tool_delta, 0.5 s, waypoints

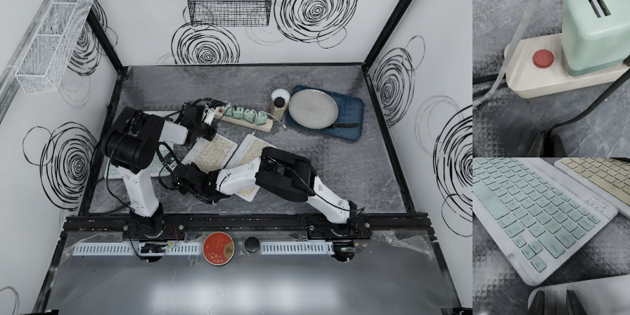R -224 835 365, -64 57 52, 63 0 78, 21. L -103 840 572, 35 71 61, 86 1 -51, 8. Camera 854, -1 89 45, 100 1 0

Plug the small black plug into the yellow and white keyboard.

R471507503498492497501 L491504499499497499492
